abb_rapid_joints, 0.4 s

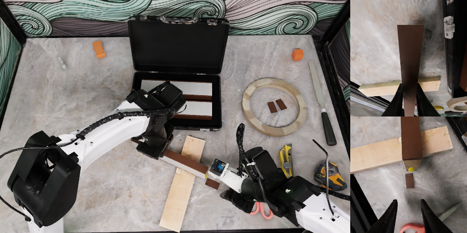R joints 34 64 26 -28 -14 -23, 172 -140 49, 22 42 -88, 88 -48 -1, 44. L joints -40 114 86 -61 6 -103, 277 48 67, -4 -10 -99, 89 -45 1, 22. Camera -1 7 840, 45 0 -89, 0 -100 0
T_ROB_R: MoveAbsJ [34.1,63.6,26.2,-27.7,-13.7,-23.5], vmax, fine, tool0;
T_ROB_R: g_MoveTo 43.7;
T_ROB_L: MoveAbsJ [-39.8,114.0,86.0,-60.7,6.1,-103.3], vmax, fine, tool0;
T_ROB_L: g_MoveTo 22.0;

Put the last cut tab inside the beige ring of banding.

T_ROB_R: MoveAbsJ [34.6,63.3,26.9,-22.8,-16.3,-24.6], vmax, fine, tool0;
T_ROB_R: g_MoveTo 43.8;
T_ROB_L: MoveAbsJ [-39.7,114.1,85.3,-60.4,5.6,-103.6], vmax, fine, tool0;
T_ROB_L: g_MoveTo 0.0;
